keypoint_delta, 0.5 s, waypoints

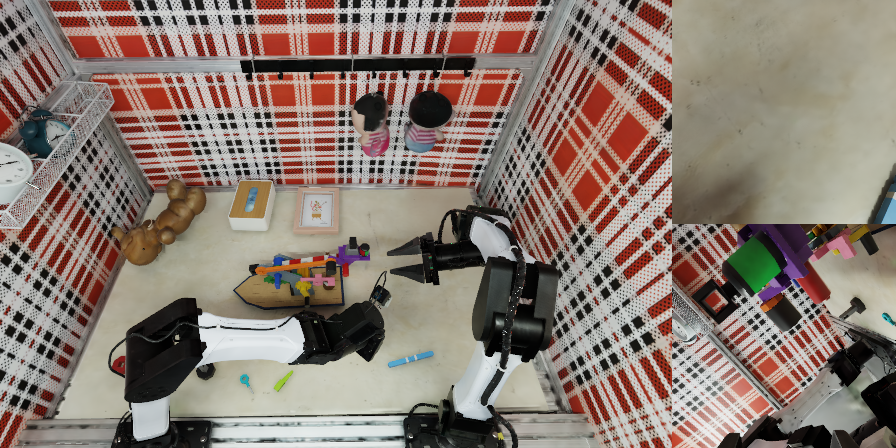R 126 658 437, -96 26 4, 19 79 -59, 40. L 85 791 343, 51 72 48, 74 -7 -67, 30. Camera 879, 0 77 64, 100 1 0

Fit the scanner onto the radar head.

R491503497497491486507517523 L500515486511502464537497474
